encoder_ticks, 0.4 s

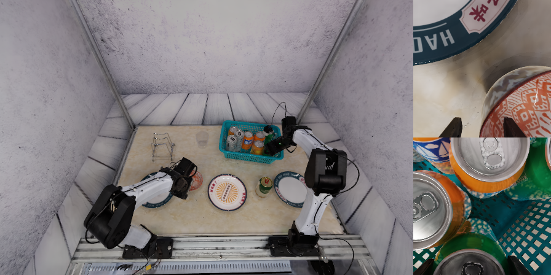R joints -4 113 90 -47 -14 -33, 455 -302 106, 35 21 -91, 50 -86 -1, 66. L joints -32 83 45 -35 -3 -99, 247 161 55, 27 -11 -96, 88 -38 29, 39. Camera -139 55 875, 67 0 -75, -1 -100 -1
2000,3337,3070,1509,1891,1676,66,1681,2993,2555,1646,2019,925,39

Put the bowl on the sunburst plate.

2001,3331,3140,1433,1892,1676,53,1681,3002,2545,1669,2024,927,40
